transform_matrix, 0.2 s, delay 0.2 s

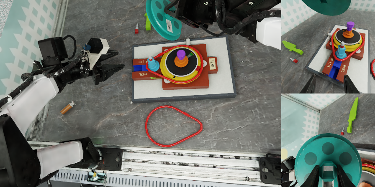R 393 37 228, 42 75 -52, 12 -61 -78, 30. L 298 214 140, 44 -80 -41, -89 -45 -7, 44. Camera -1 3 712, 31 21 -93, 7 -98 -20
right matrix: 0.898 0.124 0.422 0.393 -0.266 -0.611 0.745 0.037 0.350 -0.781 -0.516 0.228; gripper: 0.030
left matrix: 0.125 -0.890 0.439 0.298 -0.395 -0.451 -0.801 0.214 0.910 -0.073 -0.408 0.140; gripper: 0.044

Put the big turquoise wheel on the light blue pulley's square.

right matrix: 0.884 0.213 0.417 0.371 -0.120 -0.758 0.642 0.049 0.453 -0.617 -0.644 0.232; gripper: 0.000
left matrix: 0.240 -0.848 0.472 0.256 -0.401 -0.529 -0.748 0.258 0.884 -0.010 -0.467 0.109; gripper: 0.043
